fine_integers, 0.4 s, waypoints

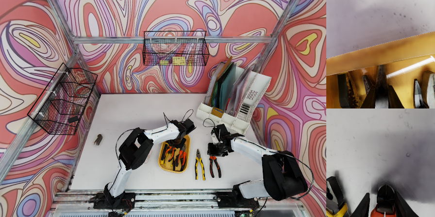R 239 -225 17, 16 15 -98, -1 -99 -15, 36. L 298 -9 23, 21 3 -98, -47 -88 -12, 16. Camera -120 59 885, 63 0 -78, -1 -100 -1
23917,-22476,1679,-29802,308,-2356,3606,29796,-861,2270,-29536,7543,-2970,1644

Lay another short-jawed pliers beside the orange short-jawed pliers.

23827,-22903,1471,-30102,345,-2231,3784,29702,-1251,2851,-30098,4530,-2763,0
